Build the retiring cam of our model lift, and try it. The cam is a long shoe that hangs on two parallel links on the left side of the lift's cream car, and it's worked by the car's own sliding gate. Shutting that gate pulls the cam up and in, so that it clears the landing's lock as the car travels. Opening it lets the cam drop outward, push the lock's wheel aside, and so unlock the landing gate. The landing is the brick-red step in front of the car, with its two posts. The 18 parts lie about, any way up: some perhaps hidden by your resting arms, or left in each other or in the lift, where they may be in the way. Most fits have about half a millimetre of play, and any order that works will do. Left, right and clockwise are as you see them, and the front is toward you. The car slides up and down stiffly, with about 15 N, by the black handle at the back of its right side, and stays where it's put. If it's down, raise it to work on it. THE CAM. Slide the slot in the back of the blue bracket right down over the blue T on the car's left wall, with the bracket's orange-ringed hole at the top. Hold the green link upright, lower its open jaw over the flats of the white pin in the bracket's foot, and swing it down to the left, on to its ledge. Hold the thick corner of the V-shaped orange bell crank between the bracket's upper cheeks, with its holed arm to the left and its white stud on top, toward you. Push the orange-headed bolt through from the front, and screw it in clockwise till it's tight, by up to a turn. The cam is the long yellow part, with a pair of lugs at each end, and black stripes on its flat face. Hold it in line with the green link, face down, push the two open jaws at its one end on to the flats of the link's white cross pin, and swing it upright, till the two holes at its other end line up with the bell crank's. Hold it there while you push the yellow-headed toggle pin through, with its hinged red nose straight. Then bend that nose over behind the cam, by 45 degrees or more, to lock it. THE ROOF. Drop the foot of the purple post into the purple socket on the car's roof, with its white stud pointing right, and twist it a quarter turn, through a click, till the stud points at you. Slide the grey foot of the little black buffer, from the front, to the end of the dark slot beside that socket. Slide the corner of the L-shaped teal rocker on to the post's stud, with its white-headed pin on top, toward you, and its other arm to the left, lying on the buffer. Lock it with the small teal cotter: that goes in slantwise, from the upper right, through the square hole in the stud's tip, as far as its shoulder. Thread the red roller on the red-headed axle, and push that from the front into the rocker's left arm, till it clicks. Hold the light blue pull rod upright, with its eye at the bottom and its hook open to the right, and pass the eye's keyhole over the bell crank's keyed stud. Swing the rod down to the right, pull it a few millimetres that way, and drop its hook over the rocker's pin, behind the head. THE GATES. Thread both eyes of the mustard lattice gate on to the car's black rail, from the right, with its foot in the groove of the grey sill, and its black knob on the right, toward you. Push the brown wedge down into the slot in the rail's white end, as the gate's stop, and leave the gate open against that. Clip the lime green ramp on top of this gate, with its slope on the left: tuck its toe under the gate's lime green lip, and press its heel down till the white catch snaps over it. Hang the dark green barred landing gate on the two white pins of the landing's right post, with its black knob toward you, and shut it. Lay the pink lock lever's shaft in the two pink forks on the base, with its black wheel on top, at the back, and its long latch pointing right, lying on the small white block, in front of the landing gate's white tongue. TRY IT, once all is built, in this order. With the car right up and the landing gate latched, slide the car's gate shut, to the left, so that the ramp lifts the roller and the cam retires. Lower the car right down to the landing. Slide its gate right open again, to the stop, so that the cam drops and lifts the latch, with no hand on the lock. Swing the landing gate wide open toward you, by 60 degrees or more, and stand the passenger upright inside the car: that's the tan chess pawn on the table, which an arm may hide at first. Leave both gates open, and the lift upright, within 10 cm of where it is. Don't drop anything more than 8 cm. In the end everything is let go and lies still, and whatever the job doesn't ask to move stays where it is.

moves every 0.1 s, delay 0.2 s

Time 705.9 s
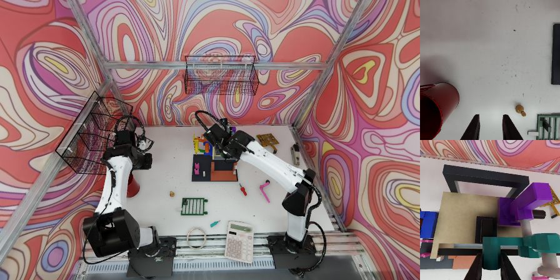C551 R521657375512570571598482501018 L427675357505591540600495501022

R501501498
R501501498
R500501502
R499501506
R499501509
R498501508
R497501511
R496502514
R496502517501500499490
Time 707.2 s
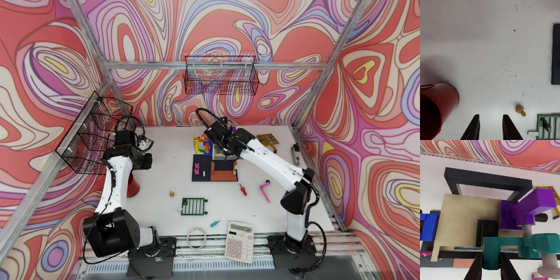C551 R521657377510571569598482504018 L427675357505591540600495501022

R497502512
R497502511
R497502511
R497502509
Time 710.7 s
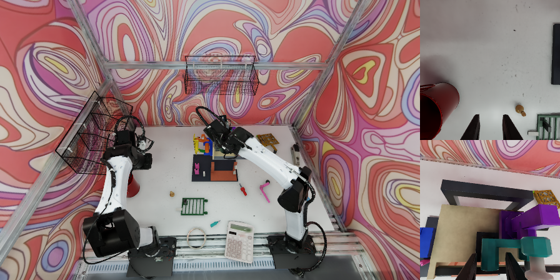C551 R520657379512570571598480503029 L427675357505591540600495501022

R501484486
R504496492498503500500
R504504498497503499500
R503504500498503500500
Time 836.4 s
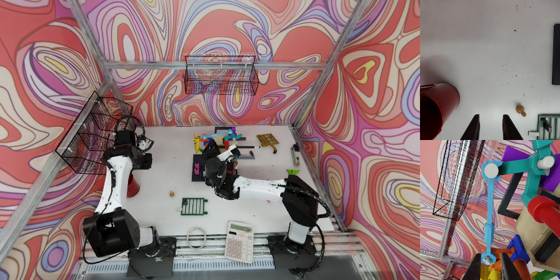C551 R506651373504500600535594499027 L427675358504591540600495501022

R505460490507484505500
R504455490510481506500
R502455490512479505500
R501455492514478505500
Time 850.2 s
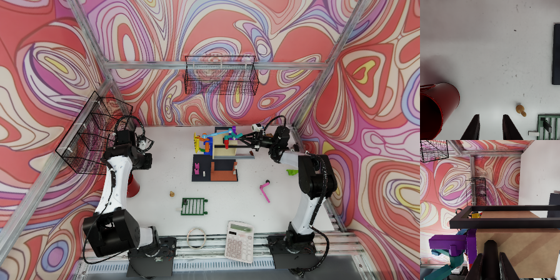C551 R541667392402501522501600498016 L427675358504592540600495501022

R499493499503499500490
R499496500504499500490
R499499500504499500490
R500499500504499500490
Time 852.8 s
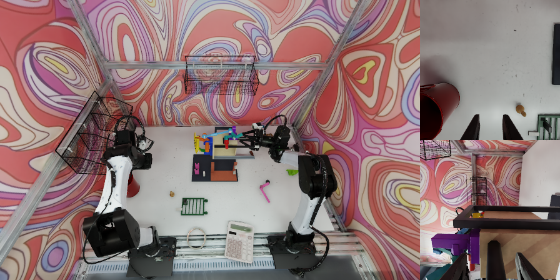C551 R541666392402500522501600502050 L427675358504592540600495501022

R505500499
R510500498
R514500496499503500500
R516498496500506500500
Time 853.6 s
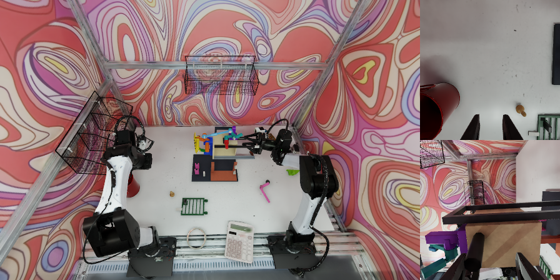C551 R545671390403502525501600494050 L427675358504592540600495501022

R510481498506508500500
R511480498507509500500
R511480499507508500500
R508480499508506500500
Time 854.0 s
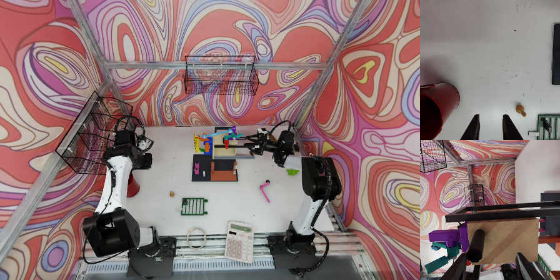C551 R548671390405503531500600493050 L427675358504592540600495501022

R505479500508504500500
R503480499508503500500
R502480499507502500500
R502480498507502500500
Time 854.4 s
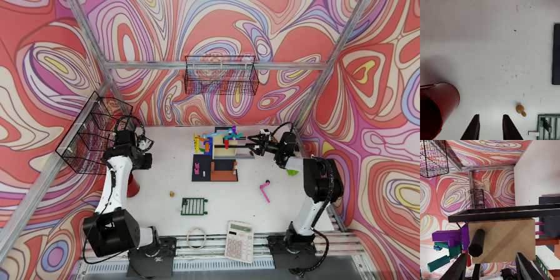C551 R549671390406503534500600493050 L427675358504592540600495501022

R502480498507502500500
R502482498507502500500
R501489500505501500500
R501497501
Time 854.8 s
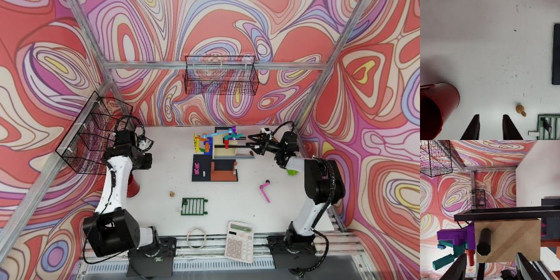C551 R549667389406501535500600498050 L427675358504592540600495501022

R501502501
R500503501
R500502501
R500503501
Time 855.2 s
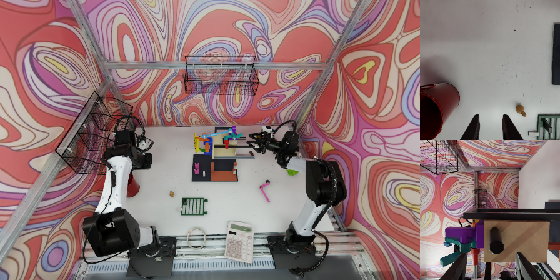C551 R550665390407500536500600501050 L427675358504592540600495501022

R500503500
R500502500
R500502500
R500502500
R500502500
R505503497499500500489
R511503493499500499489
R517503503499504496494
R519500514500508493500
R519499524501511488500
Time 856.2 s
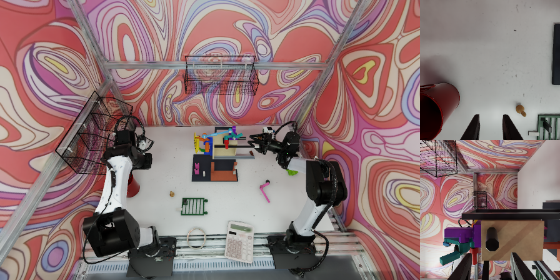C551 R553668390408502539501600497039 L427675358504592540600495501022

R519497532502513484500
R519504531502512479500
R519512526500511476500
R516522517498507473500
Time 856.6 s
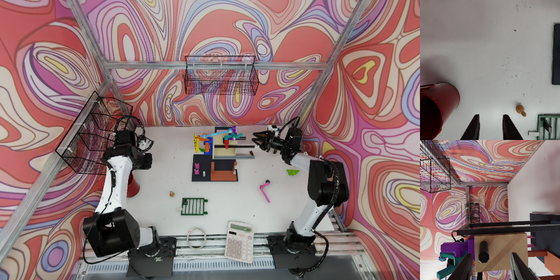C551 R559669399414512549512599496039 L427675358504592540600495501022

R514529512497504472500
R513532506496500471500
R512536503495498471500
R514537500493496470500
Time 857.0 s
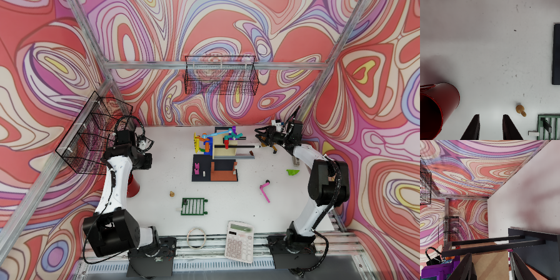C551 R564671405423532555536593496039 L427675358504592540600495501022

R516534497492495470500
R521528495492494471500
R524523493492494471500
R529521491491494471500
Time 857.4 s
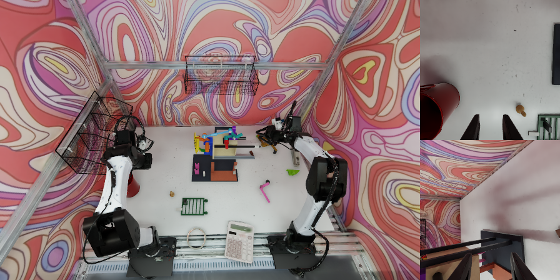C551 R569678407434554553560579494039 L427675358504592540600495501022

R533519489490494471500
R539519489489494472500
R542519488488494472500
R542522487487493473500
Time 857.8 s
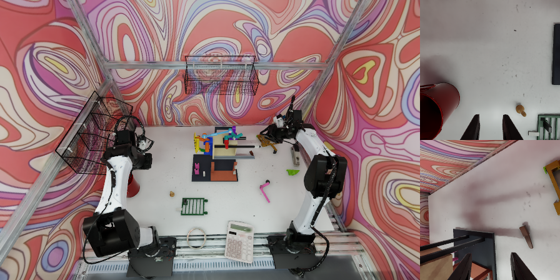C551 R578680407450572548580560493039 L427675358504592540600495501022

R542525487486491473500
R539531488485489474500
R537536490485487475500
R531543490484484478500
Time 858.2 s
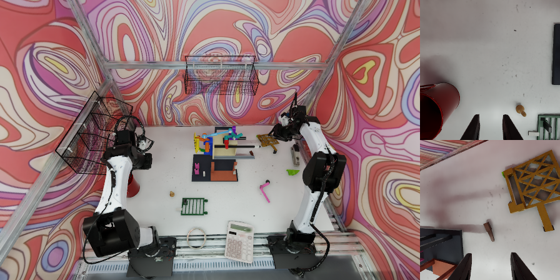C551 R592683408469586540593536494039 L427675358504592540600495501022

R527547492484482480500
R517536492487485486500
R512533492488485489500
R509528493490486492500
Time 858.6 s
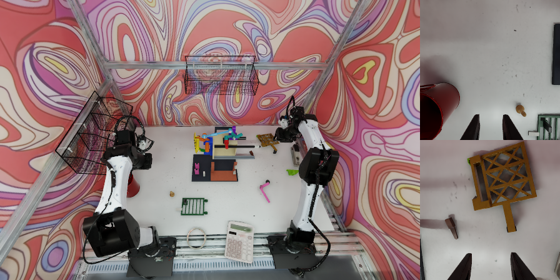C551 R601696408483595527599517503039 L427675358504592540600495501022

R508527496491487493500
R506527494491488494500
R503521493492491496500
R502517493493492497500
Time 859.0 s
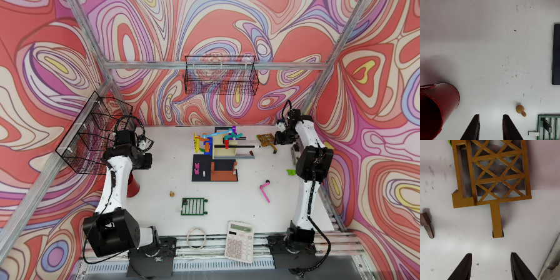C551 R603703408488597520599509513039 L427675358504592540600495501022

R501514494494493498500
R500515495494493498500
R500517494493494499500
R499517493493494499500
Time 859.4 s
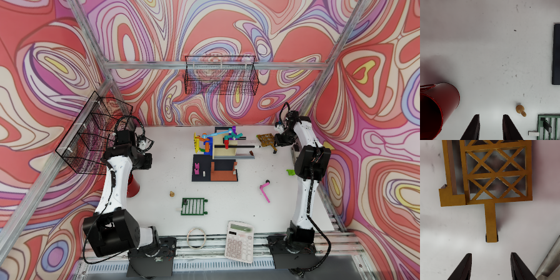C551 R605706408491598517598506518039 L427675358504592540600495501022

R499516493493494499500
R499515493493494499500
R498512493494495500500
R497510493494496500500
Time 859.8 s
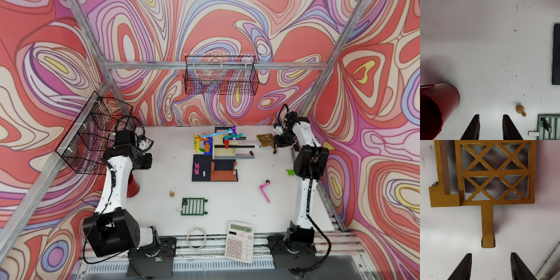C551 R606709408492599515598504521039 L427675358504592540600495501022

R497508492495497501500
R497508492495497501500
R496508492495497501500
R496508492495498501500
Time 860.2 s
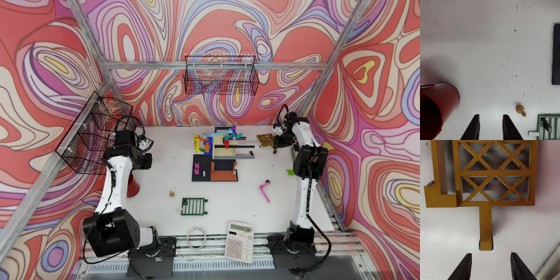C551 R606710408493599514597504523039 L427675358504592540600495501022

R497508493495498501500
R498506495496499501500
R498503497
R498498499
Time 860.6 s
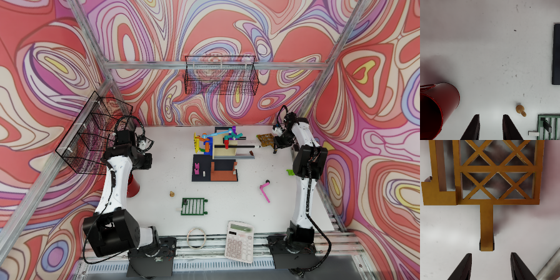C551 R606712407492599510597505524039 L427675358504592540600495501022

R499496501
R500496501
R500497502
R500498501
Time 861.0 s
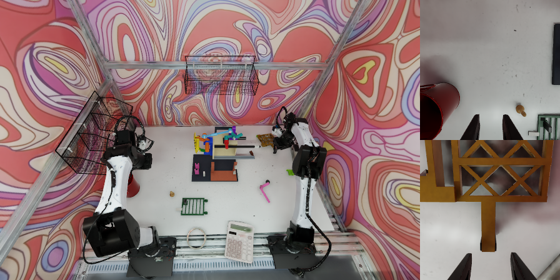C551 R605712407492599509597505524039 L427675358504592540600495501022

R499498501
R499498501
R499498501
R500498501
hold
R498506501
R497512501
R497514500
R498515499
R498512501
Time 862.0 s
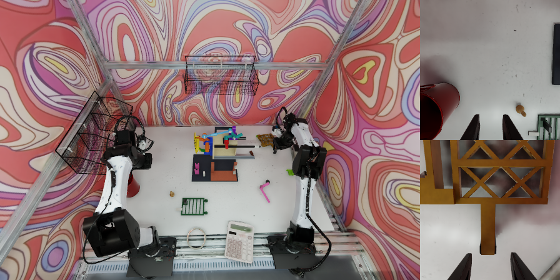C551 R605715406492599509597506524039 L427675358504592540600495501022

R497511502
R497509502
R497510502
R496512500
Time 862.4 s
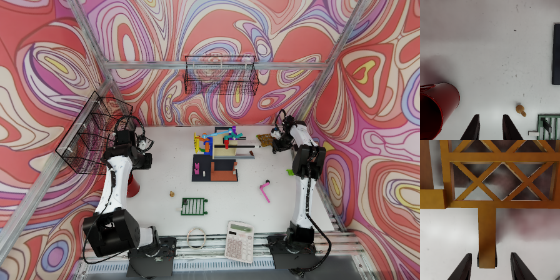C551 R605717407492599510597506524039 L427675358504592540600495501022

R496513500
R496511499
R496509499
R496508498
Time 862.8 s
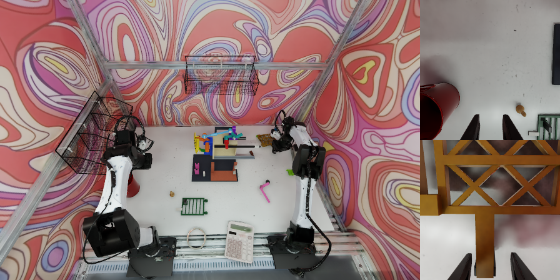C551 R605719407492599510597505524039 L427675358504592540600495501022

R496507498
R495507498
R496507498
R496507497
R496505498
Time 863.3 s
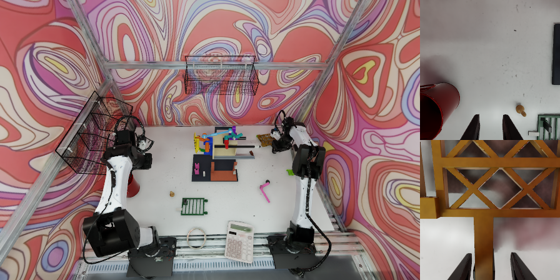C551 R605720407492599511597505524039 L427675358504592540600495501022

R498503499
hold
hold
hold
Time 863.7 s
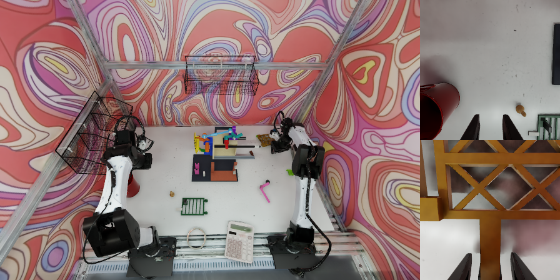C551 R604721407492599510597506524039 L427675358504592540600495501022

R501501500499500500461
R501501500499500500461
R501501500499500499483
R501501501500500499483
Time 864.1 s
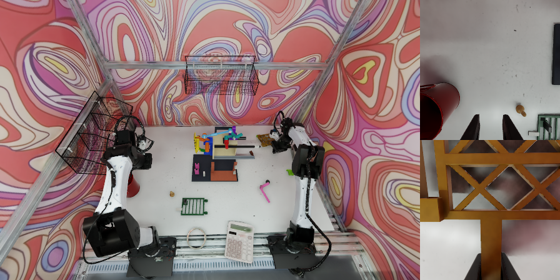C551 R604721407492599510597506524018 L427675358504592540600495501022

R501501501500500499483
hold
hold
hold
hold
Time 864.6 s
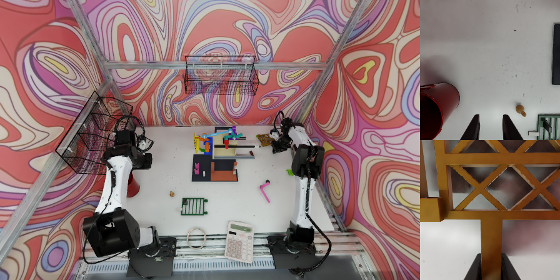C551 R604721407492599510597506524018 L427675358504592540600495501022

R501489499 L500500500500500500512
R501477499 L500500500500500500512
R499463496502500500490 L500500500500500500507
R497452493504501501490
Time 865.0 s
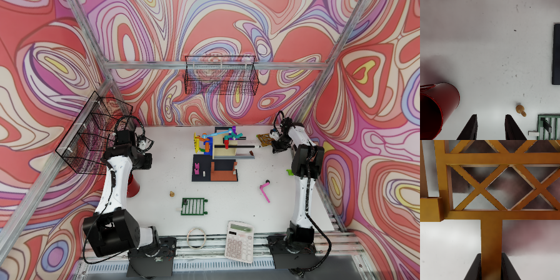C551 R604720407492599509597505524018 L427675358504592540600495501033

R496451491505501501490
R494438489509501501490 L504500500501502500500
R492428488513501502490 L509500500501504500500
R491425486514501502490 L513500499502506501500
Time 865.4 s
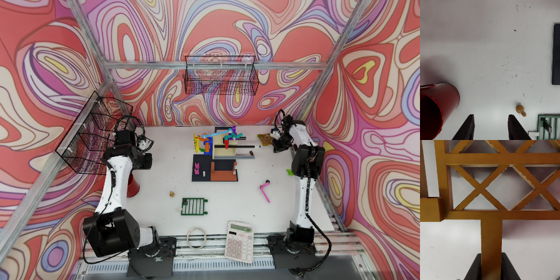C551 R604714405492599508597506523018 L427675358504592540600495501034

R492439492513501502490 L512500499502506500500
R489445490512500503490 L513499498504508501500
R487450485510500503490 L515498496505510501500
R484446481511499504490 L519498496507513502500
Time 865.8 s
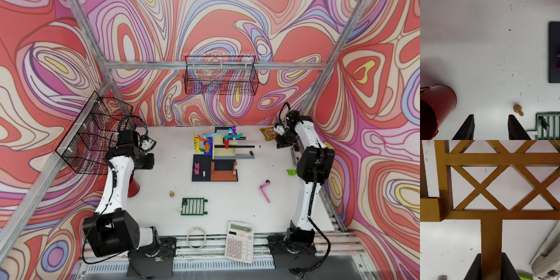C551 R603699401493598516597504522018 L430675358506591540600495497034

R487449486512499503490 L516497497506511501500
R485445485513498504490 L515496495507512502500
R483446483513497504490 L516495492507514502500
R479445480513496504490 L520494488508516502500
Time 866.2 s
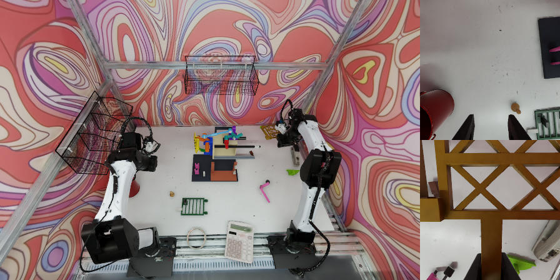C551 R600689396491597521597504523018 L434674356508589544599497487034

R482453484512496503490 L516494491507513501500
R479452483512495503490 L515492485508513502500
R477453481512493504490 L514491479509513502500
R474452476512492504490 L516489471510515503500
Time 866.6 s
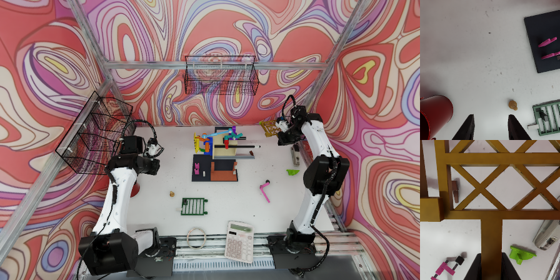C551 R595679392489595528596503526018 L439672353512587549597501476034

R478457480511493504490 L513490478508512502500
R476456480512491503490 L513493474506513503500
R474458479512489503490 L513497469505513504500
R469457476512486503490 L515498460506515505500
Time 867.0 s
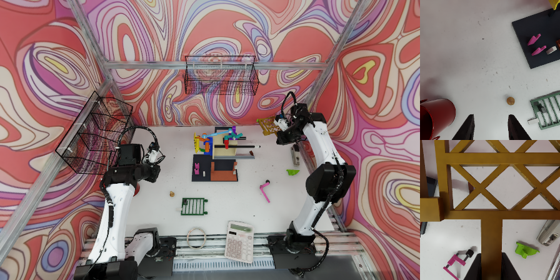C551 R590671388486594532595503531018 L441667346514581556594507467034

R474461479511488503490 L512498467505512503500
R474461478511487503490 L512500472504513504500
R472462477511486503490 L512504475503513504500
R467459474511484503490 L514507473503515505500
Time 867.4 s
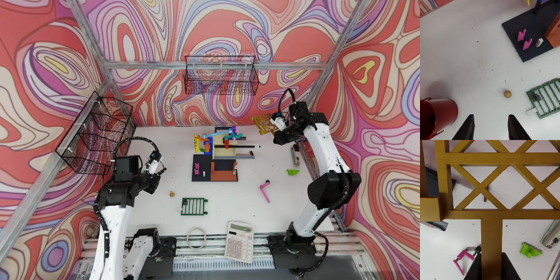C551 R582664383482591536592502540018 L444663336516576562590515458034

R473463478511486503490 L511506477503512504500
R473462476511486503490 L512505481503513505500
R472460475511485504490 L512505484504514505500
R467456471512482504490 L513508484504516506500
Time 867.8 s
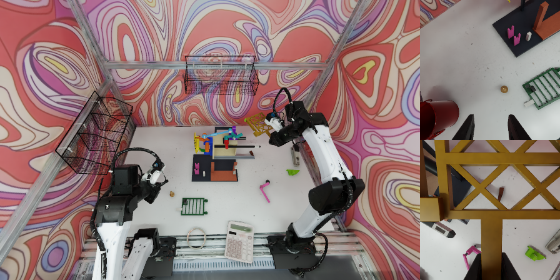C551 R573658377476590537585501552018 L448662328520573565583523449034

R474460476512485504490 L509506487503512505500
R475461473511485505490 L510505489503512505500
R474462470510485505490 L511505491504513505500
R468461466510483505490 L511506490505515506500
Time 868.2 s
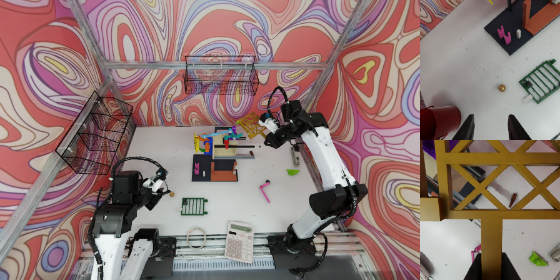C551 R565653372471589536578500562018 L450663325523572565576529441034

R474465471510486505490 L508505492504511505500
R477467468509486506490 L508505494504512505500
R478468465508486507490 L510505495505513505500
R472468459507484507490 L511506495506514506500
